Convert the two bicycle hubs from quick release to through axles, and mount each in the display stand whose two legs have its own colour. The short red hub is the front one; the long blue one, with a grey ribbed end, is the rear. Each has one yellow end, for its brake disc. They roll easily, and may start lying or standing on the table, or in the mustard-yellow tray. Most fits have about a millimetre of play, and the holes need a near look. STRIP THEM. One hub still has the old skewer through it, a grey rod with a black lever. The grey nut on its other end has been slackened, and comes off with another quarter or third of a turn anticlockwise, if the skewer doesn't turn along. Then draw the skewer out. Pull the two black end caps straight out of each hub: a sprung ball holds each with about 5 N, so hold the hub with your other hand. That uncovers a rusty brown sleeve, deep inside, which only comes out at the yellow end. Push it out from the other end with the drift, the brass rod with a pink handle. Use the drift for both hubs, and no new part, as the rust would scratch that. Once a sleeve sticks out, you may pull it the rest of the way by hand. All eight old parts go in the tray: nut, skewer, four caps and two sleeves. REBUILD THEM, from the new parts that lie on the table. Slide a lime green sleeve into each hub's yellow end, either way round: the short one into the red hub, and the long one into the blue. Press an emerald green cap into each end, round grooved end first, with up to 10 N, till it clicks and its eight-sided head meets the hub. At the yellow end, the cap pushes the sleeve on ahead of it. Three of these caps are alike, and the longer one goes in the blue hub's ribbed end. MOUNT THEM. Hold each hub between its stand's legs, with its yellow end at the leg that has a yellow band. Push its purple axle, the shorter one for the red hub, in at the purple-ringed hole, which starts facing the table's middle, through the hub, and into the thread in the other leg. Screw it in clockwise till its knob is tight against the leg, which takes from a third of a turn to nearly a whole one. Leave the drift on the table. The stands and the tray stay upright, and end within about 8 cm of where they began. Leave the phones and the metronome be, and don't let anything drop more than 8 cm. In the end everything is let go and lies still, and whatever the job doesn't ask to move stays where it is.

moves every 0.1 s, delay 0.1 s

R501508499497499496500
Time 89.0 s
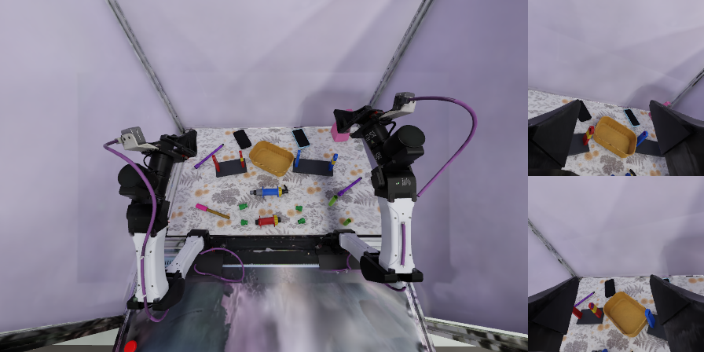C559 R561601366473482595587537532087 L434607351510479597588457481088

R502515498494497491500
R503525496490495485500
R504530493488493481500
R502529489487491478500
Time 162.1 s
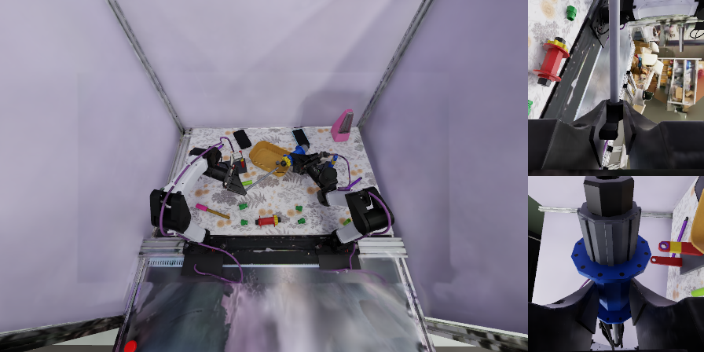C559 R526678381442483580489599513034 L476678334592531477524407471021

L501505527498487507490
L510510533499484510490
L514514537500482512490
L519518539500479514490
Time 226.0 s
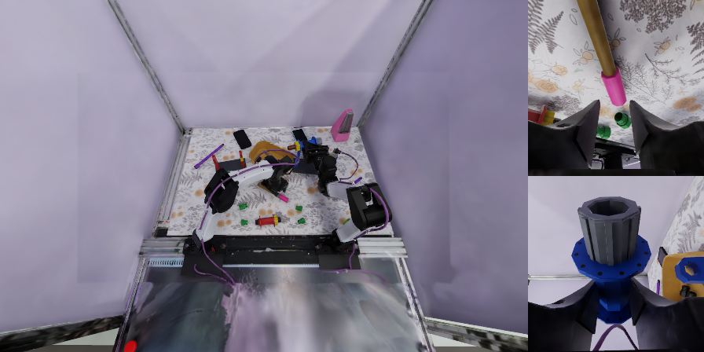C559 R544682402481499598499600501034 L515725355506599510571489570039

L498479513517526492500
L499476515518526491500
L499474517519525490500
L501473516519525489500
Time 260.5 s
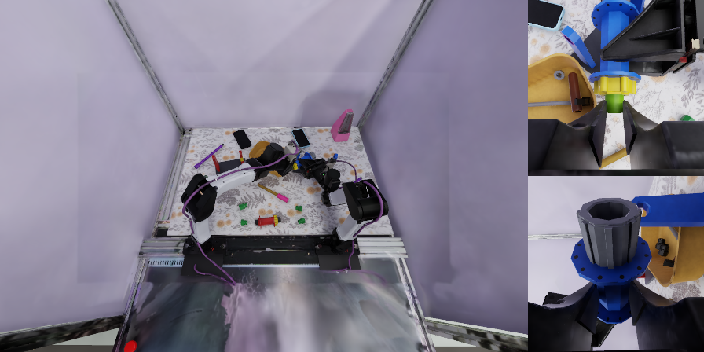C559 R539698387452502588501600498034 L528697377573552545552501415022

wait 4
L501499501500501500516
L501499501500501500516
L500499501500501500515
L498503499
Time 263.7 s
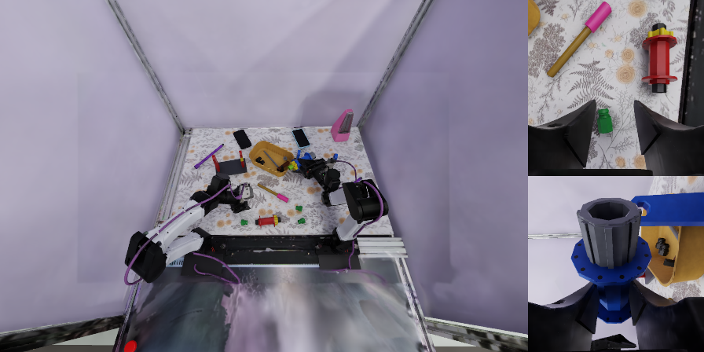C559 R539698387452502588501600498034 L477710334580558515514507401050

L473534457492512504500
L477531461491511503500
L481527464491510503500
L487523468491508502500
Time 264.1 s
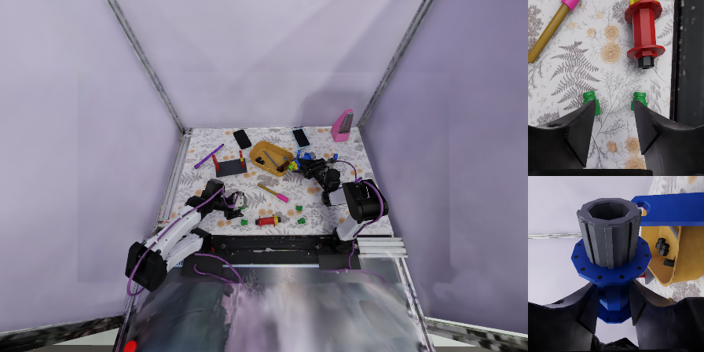C559 R539698387452502588501600498034 L470715328579561509506507400050

L490522470491507501500
L491522472491505501500
L491522474491504501500
L491522475491504501500
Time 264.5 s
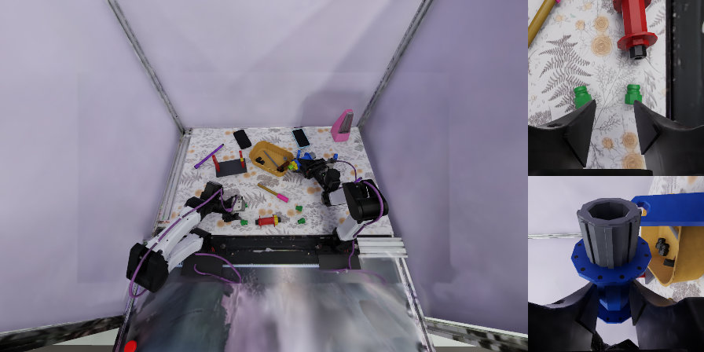C559 R539698387452502588501600498034 L468719325578562506502507400050

L492521476492504500500
L492521476491503500500
L493519476491503500500
L495515477491503500500
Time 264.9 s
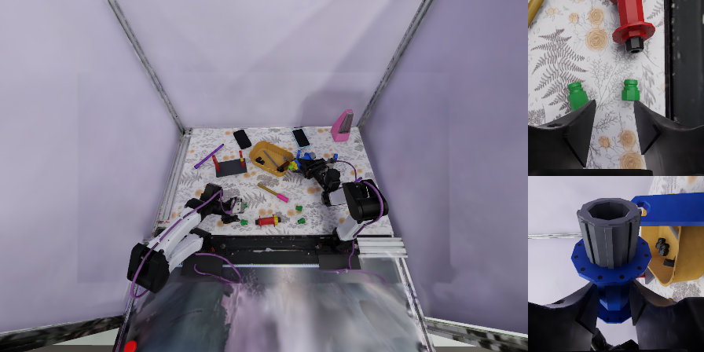C559 R539698387452502588501600498034 L467721324578563505501507400050

L496513478491503499500
L496513478491502499500
L496513478491502499500
L496513478491502500500
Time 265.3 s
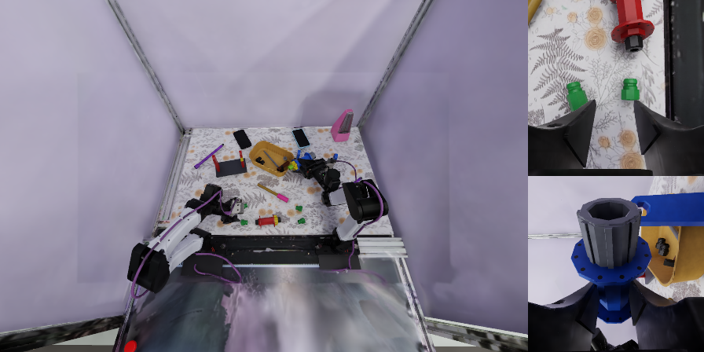C559 R539698387452502588501600498034 L466722324578562504500507400050

L497510481492502500500
L498505488494501500500
L499502493497501500500
L500501497
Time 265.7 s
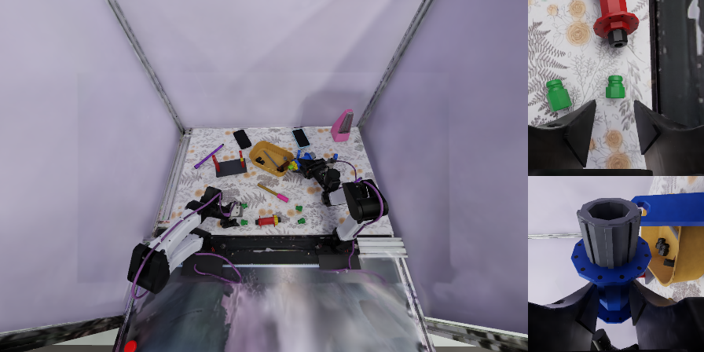C559 R539698387452502588501600498034 L466724319578562499498500400050

hold
hold
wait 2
L502508502
L504514502
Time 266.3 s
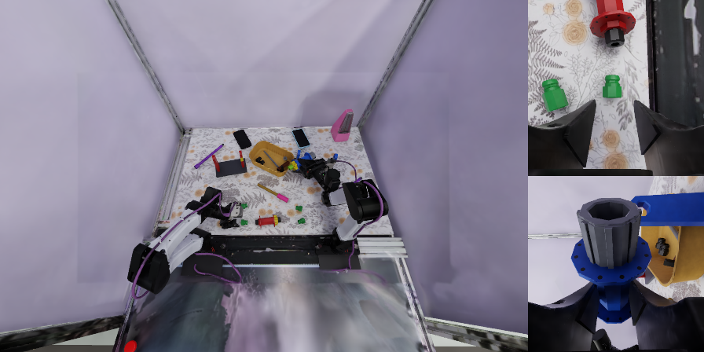C559 R539698387452502588501600498034 L465725319578562498498499400050

L504515503
L506513506
L506510509
L506510509503498500500
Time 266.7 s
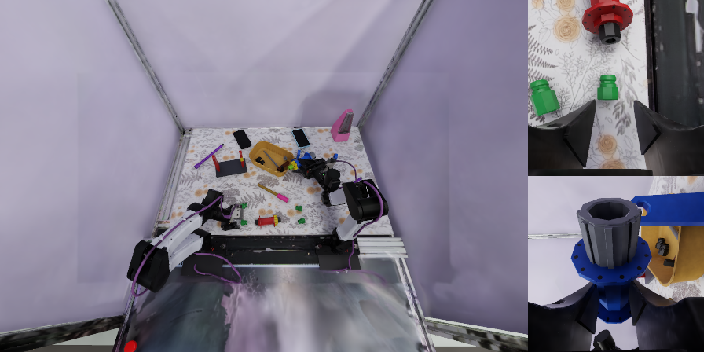C559 R539698387452502588501600498034 L466729317578562497497498400050

L505510509503498500500
L504507509503498500500
L504507509503498501500
L504507509503498501500
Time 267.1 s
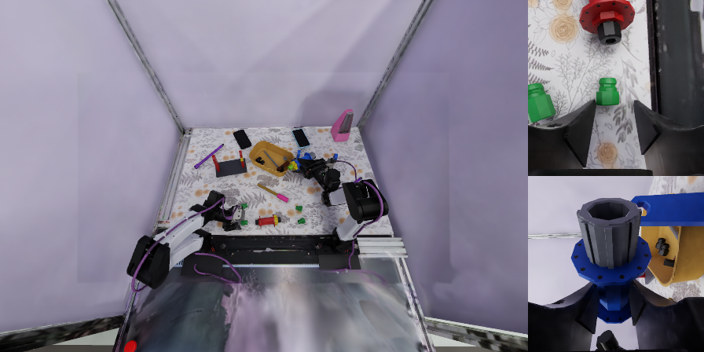C559 R539698387452502588501600498034 L467732318579561497497498400050

L504509508503498501500
L502507509503498501500
L501505509503497502500
L500502510503498502500
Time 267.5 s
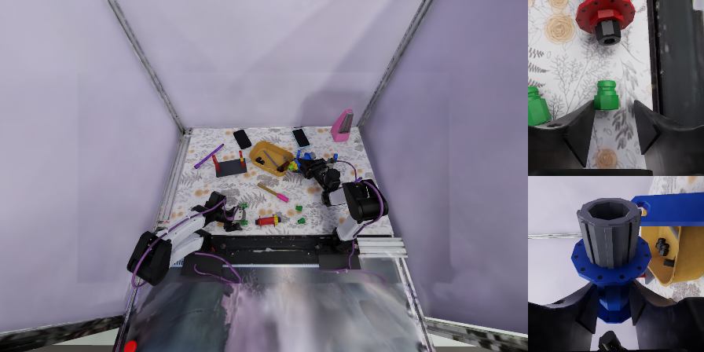C559 R539698387452502588501600498034 L468734317579561496496498400050

L500502508503498502500
L499502507502498502500
L499501507502498502500
L499501506502498502500
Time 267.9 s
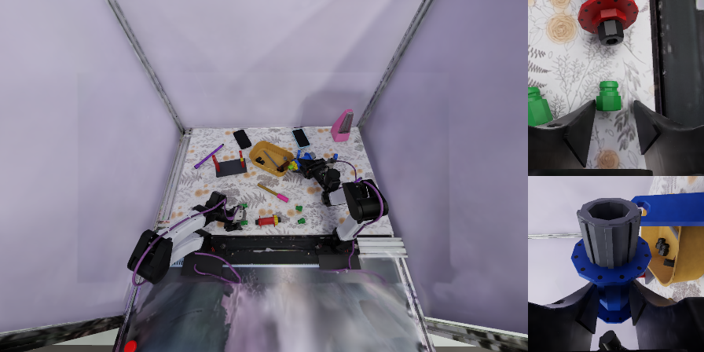C559 R539698387452502588501600498034 L468734318579561496497498400050

L499501505
L499501504
L499501502
hold
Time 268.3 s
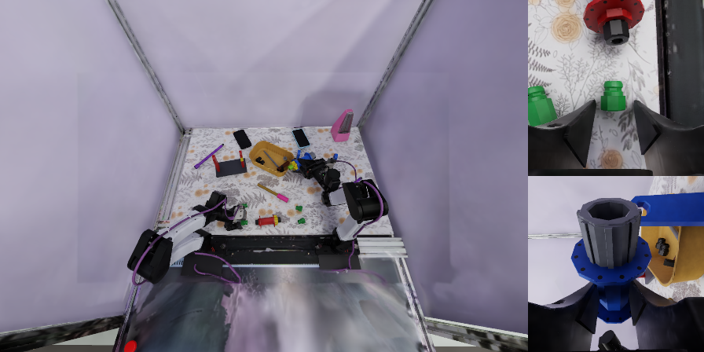C559 R539698387452502588501600498034 L468734319579562498498500400050

hold
L499500501500500501460
L499501500500500501460
L499500500500500500462
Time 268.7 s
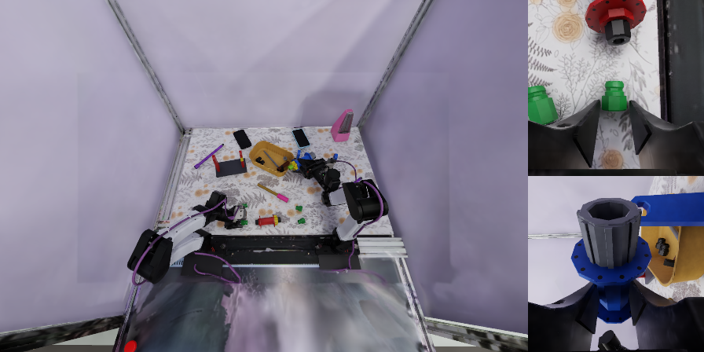C559 R539698387452502588501600498034 L468734319579562499499500400033

L499500500501500500475
L499500500500500500475
L499501500500500501475
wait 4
L499493500
L500485500
L507475507500497500490
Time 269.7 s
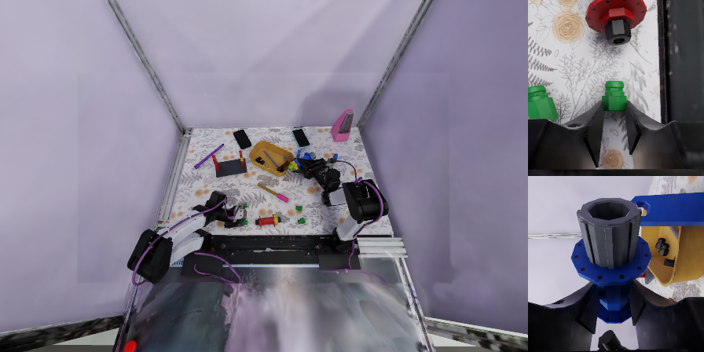C559 R539698387452502588501600498034 L468734319578563499499500400027

L516465516500495498490
L529457529501491496490
L537454538501486496490
L539458540500484495490
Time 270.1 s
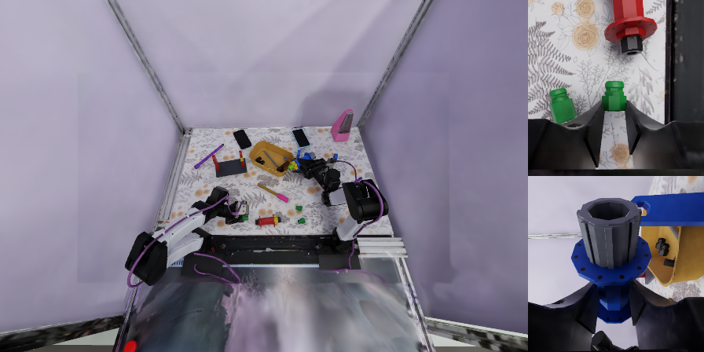C559 R539698387452502588501600498034 L471727324576565504503502400027

L538461541501484495490
L535463541502484494490
L537461541504485493490
L539460541504485492490
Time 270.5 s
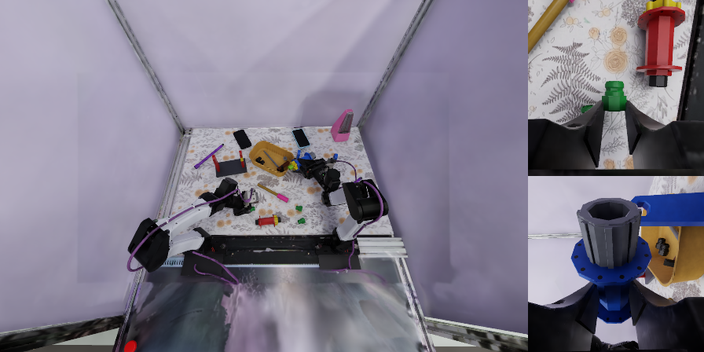C559 R539698387452502588501600498034 L479721333572568512516501401027

L538461540504486492490
L539461540504486491490
L540460541505486491490
L540461539505487491490
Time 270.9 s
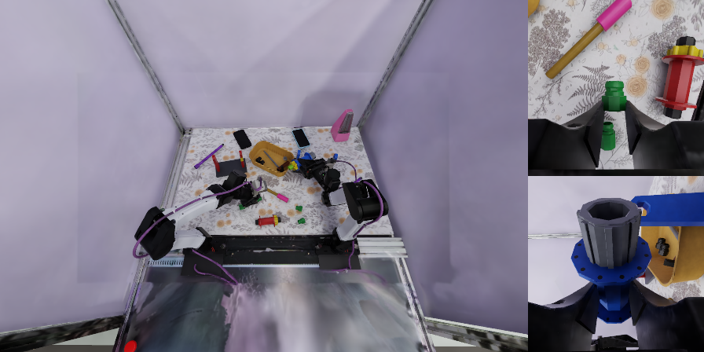C559 R539698387452502588501600498034 L487715343569569523529502404027

L541461539505488491490
L541461539505488491490
L541461539505488491490
L542462538504489491490
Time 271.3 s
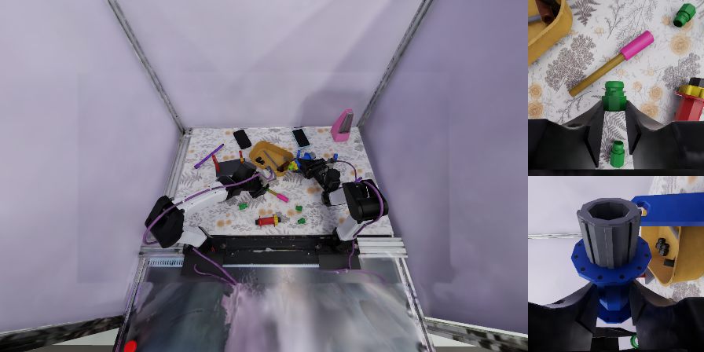C559 R539698387452502588501600498034 L497708355565568533541505409027

L542464536504490491490
L539467532503491492490
L536473526503493493490
L531477520502495493490
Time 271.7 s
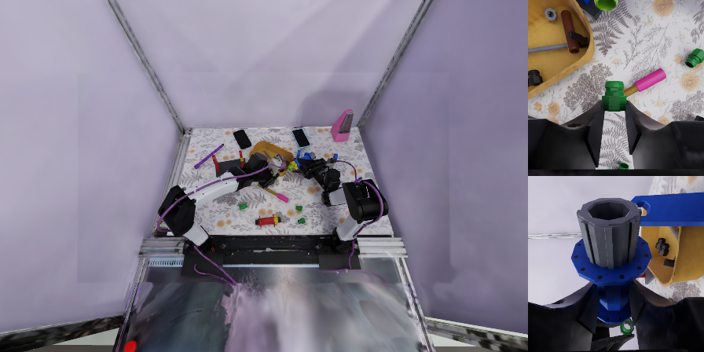C559 R539698387452502588501600498034 L506703364563566540548507413027

L528480516501497493490
L522481511501498493490
L521481509501499493490
L520481507501500493490
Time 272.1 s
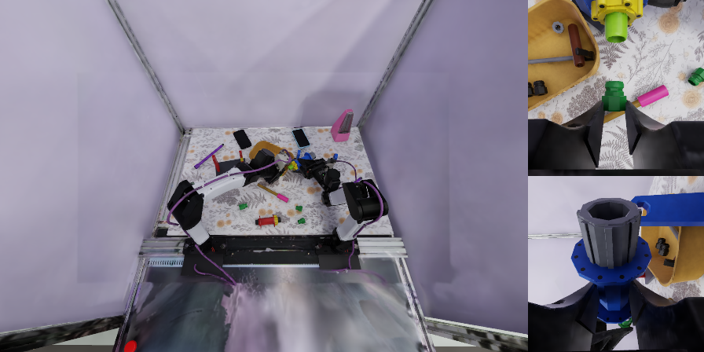C559 R539698387452502588501600498034 L511702369562566543551507414027

L521481507502500493490
L520482507502501493490
L520482506501501493490
L521482507501501492490
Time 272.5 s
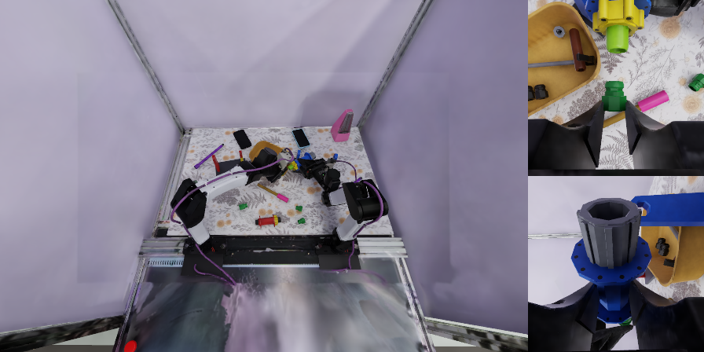C559 R539698387452502588501600498034 L513702370561566543552507415027

L521481507502501492490
L519482505502501492490
L517481503502501492490
L515480503502501492490
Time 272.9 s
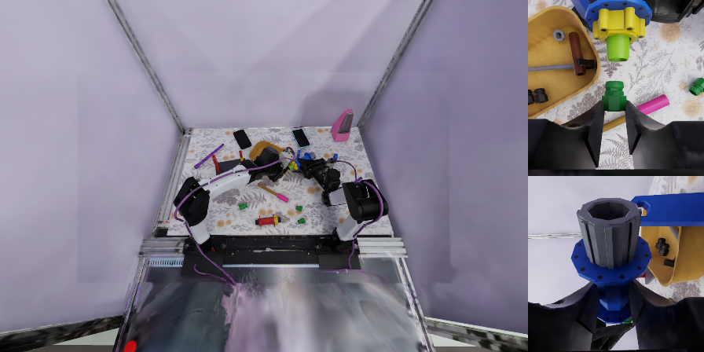C559 R539698387452502588501600498034 L515703371561567543552507415027

L515479503502501492490
L515480503502501492490
L514480503502501492490
L512483503502501493490
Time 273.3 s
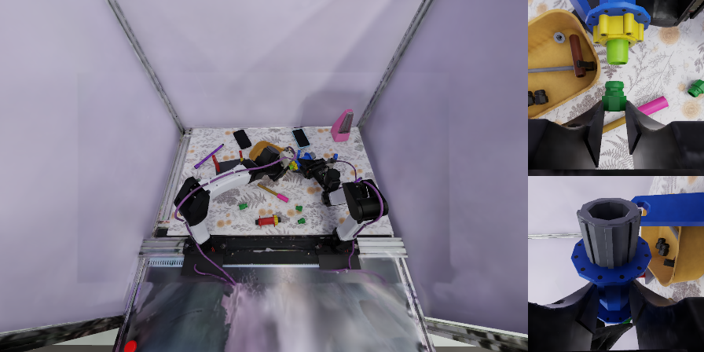C559 R539698387452502588501600498034 L516701371562566543552507415027

L509488502501501494490
L508491501501501496490
L506494500501501497490
L504496500
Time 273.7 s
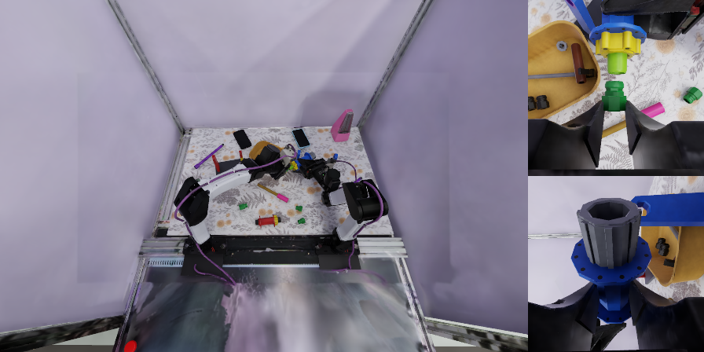C559 R539698387452502588501600498034 L518698372564563544553506415027

hold
hold
hold
L499502500
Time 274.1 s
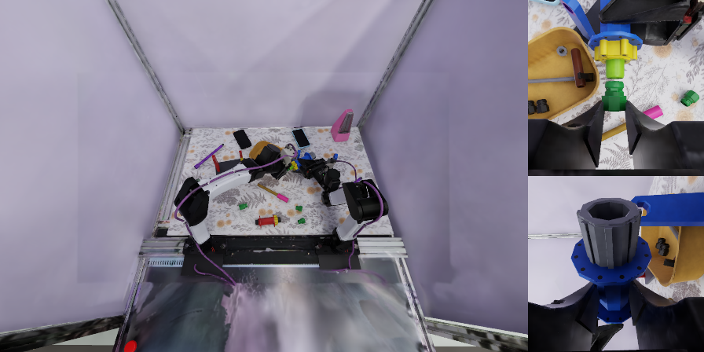C559 R539698387452502588501600498034 L519697372566561544552505415027

L498502500
L498502500
L498502500
L498501500
L498502500
L499502500
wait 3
L499501500
L501502500
L503502501
L504501502
L506501503
L508499504
L509496505
L510495505
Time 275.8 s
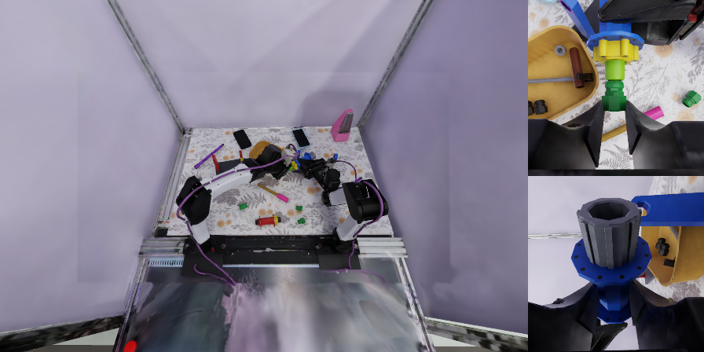C559 R539698387452502588501600498034 L520699373565562544552505415027

L510495505
L510495505
R498500499 L510494504
R498500498 L508494503
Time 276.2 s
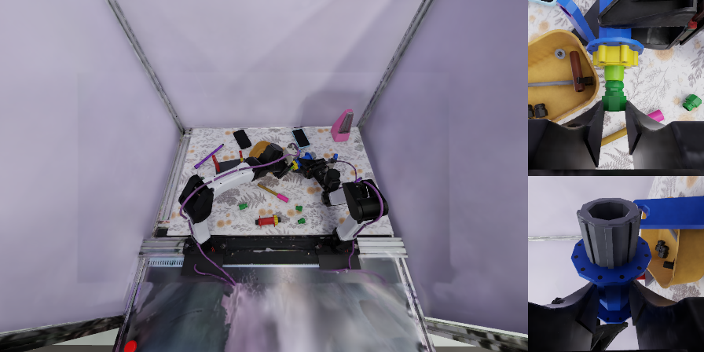C559 R539698387453502588501600498034 L522699374565563543552505415027

R498500498 L507494503
R498500498 L505494502
R498500498 L505494502
R498500498 L505494502
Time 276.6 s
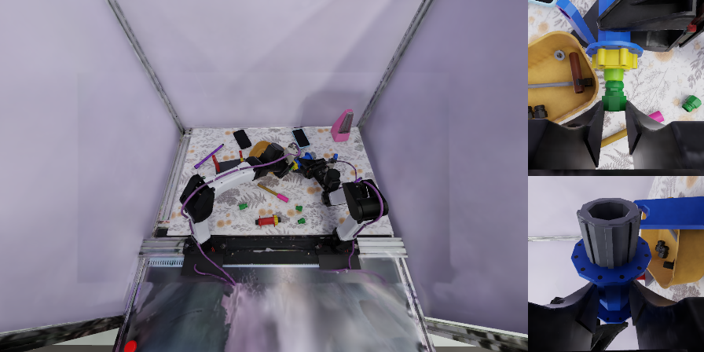C559 R539698387453502588501600498034 L522699374565563543552505415027

R498500498 L505494502
R498500499 L505494502
L504495502
L502496502
L501497502
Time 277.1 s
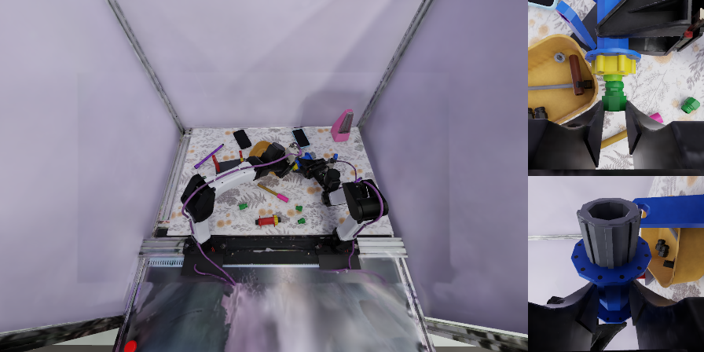C559 R539698387452502588501600498034 L523698374565563543552505414027

L500498502
L501498501
L501498501
L501498501
L501498501
L501498501
L501498501
L501498501
L501498501
L501498501
L501498501
L501498501
L501498501
L500498501
hold
L503498503
L505498505
L506499506
L503503503
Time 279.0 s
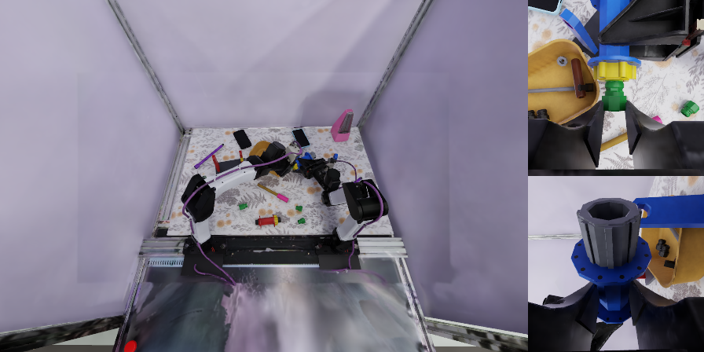C559 R539697387453502588501600498034 L525697376566561544552506415027

R499501498 L501504501
R498501498 L501504500
R498501498 L501504500
R498501498 L501504500
R498501498 L501504500
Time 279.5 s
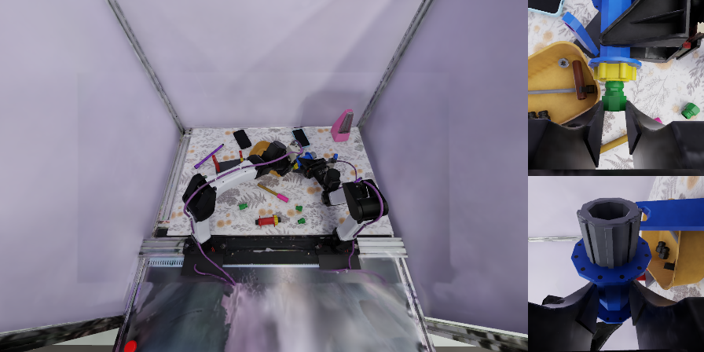C559 R539697388454502589501600498034 L525697376565561544552506415027

R498501498 L500504500
R498501497 L500504500
R498501497 L500503501500502501490
R498501497 L499503502
R498501498 L499503502
R497501497 L499503502
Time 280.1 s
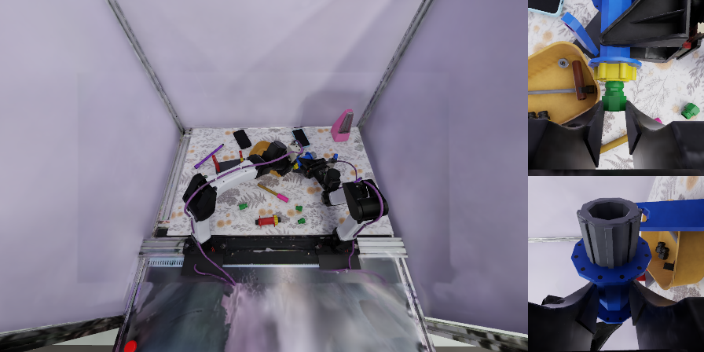C559 R540697388454502589501600498034 L525697376565561544552506415027

R497501497 L500503500500503501490
R497501497 L500503500500503501490
R497501497 L500503500500503501490
R497501497 L500503500
R497501497 L501503500
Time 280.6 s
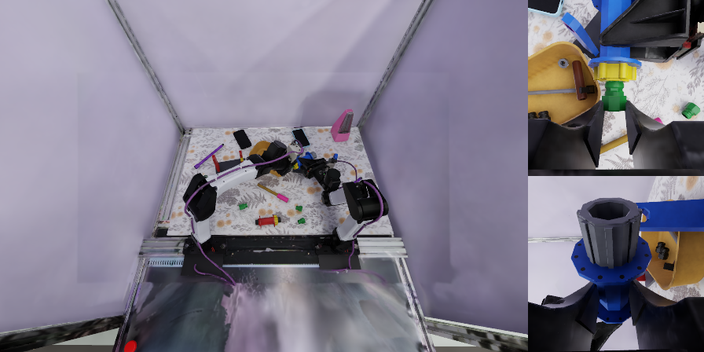C559 R540697388454502589501600498034 L525697376565562544552506415027

R497501497 L501503499
R497501497 L498503498
R497500497 L495503496
R497500497 L493503495
R497501497 L494502497
R497501497 L495501498
R497501497 L495501498
R497501497 L496501498
R498501498 L495501498
R498500498 L496501498
R498500498 L496501498
R498501498 L495501498
R498501498 L495501498
R498501498 L496501498
R498501498 L492502496
R498500498 L490502495
R498500498 L488502494
R498501498 L491502495
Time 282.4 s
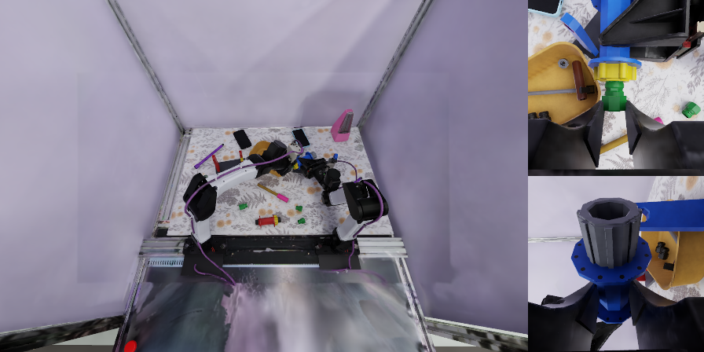C559 R540697388454502589501600498034 L525697376565562544551506414027

R498500498 L494502495
R499500498 L498502497
L498502497
L497502497
L497502498
L496502498
L497502498
L496502498
L497501498
L496502498
L496502498
L493502498
L491502496
L488502495
L492502495
L495502496
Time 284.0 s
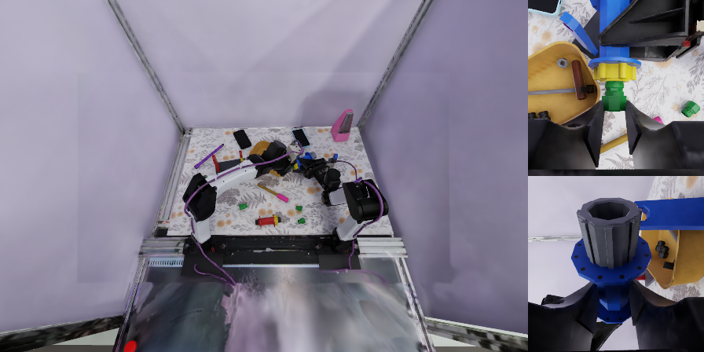C559 R539697387453502588501600498034 L525697376566562543551506414027

L497502497
L497502497
L497502497
L496502498
L496502498
L496502498
L496502497
L496502498
L496502498
L493502497500501501490
L490502495
L488502494
L491502495
L494502496499500501490
L496502497
L496502497
L496502498
L495502498
L495502498
L495502498
L495502499
L496501499
L496501498
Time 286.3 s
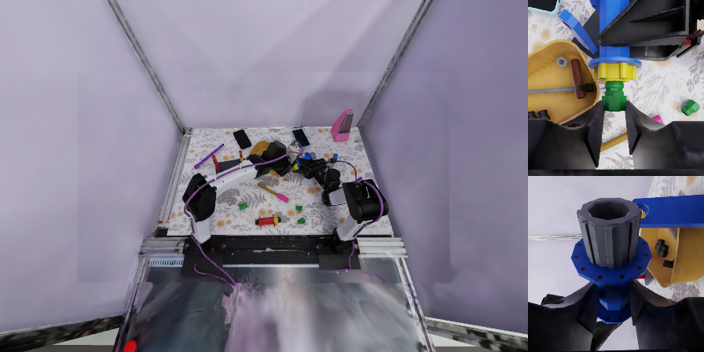C559 R539698387453503588501600498034 L525697376565562543551506414027

L497501498
L497501498
L497501498
L497501498
L498500498
R501498502 L498499499
R502498503 L499498499
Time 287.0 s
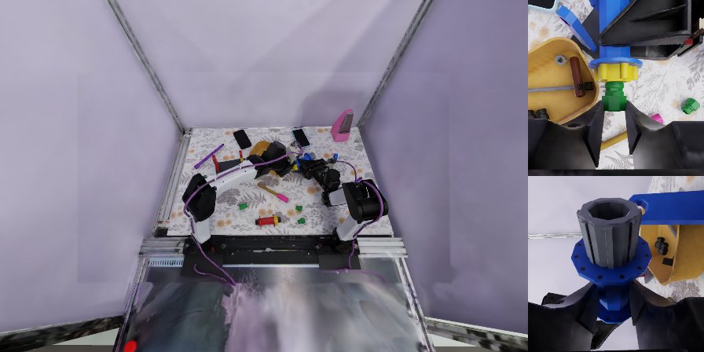C559 R538698386451503587501600498034 L524698375565563542551506414027

R503498503 L499498500
R503498503 L499498500
R503498503
R503499503
R503499503 L497498499
R503500503 L494499498
R503500503 L491500497
R504500504 L492500498
R505500505499503500490 L496502499500499501490
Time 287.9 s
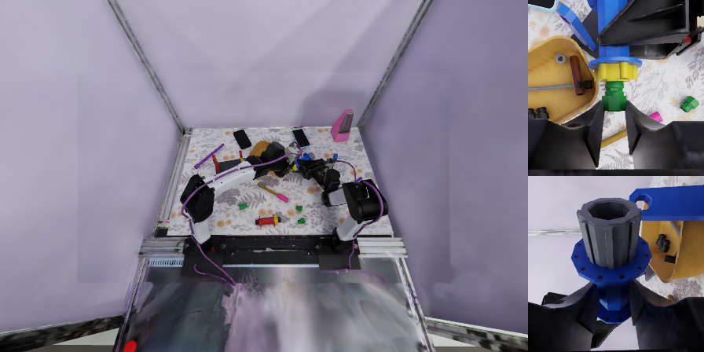C559 R537698386449502586501600498034 L523697374566562543551506414027

R506500505499504500490 L500505500499498502490
R506500505499504500490 L501508499498498503490
R505501505499503500490 L500509499498498503490
R504501504 L500509499497499503490
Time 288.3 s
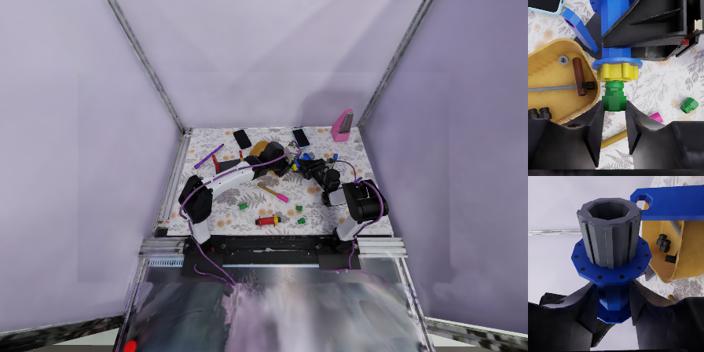C559 R537697386450502586501600498034 L523695375566561544551506414027

R503501504 L499509499497499503490
R502501503 L499509499497499503490
R502499503 L500509498497499503490
R501498502 L500509498497499503490
